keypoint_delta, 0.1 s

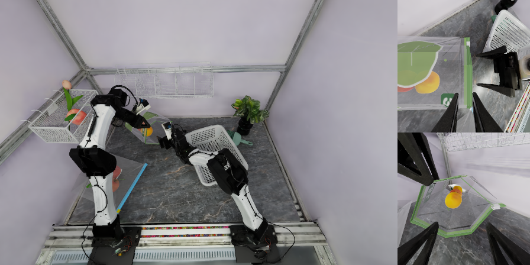R -201 644 520, -67 20 71, 73 6 68, 86. L -289 578 529, 53 81 23, 69 -26 -67, 21. Camera 791, 0 77 64, 100 0 0

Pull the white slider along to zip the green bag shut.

R516490496524457544516524495 L500500500497502504504499497
